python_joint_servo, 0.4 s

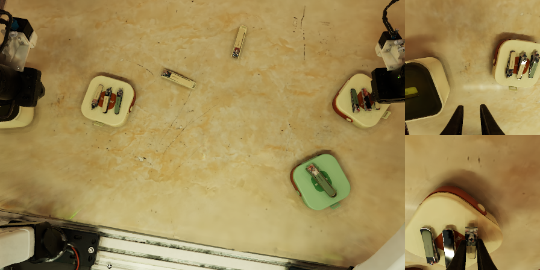R joints -7 130 105 -66 1 -20, 432 -359 45, -1 0 -100, 21 -98 0, 12. L joints 11 87 70 -62 2 11, 299 360 139, 18 0 -98, 0 -100 0, 19. Camera 150 0 767, 18 3 -98, 16 -99 0
right.servo_j([-0.124, 2.260, 1.837, -1.156, 0.016, -0.355])
right.gripper.move(0.012)
left.servo_j([0.192, 1.523, 1.225, -1.080, 0.038, 0.186])
left.gripper.move(0.019)

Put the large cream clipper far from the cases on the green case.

right.servo_j([-0.125, 2.252, 1.865, -1.191, 0.016, -0.356])
right.gripper.move(0.026)
left.gripper.move(0.020)
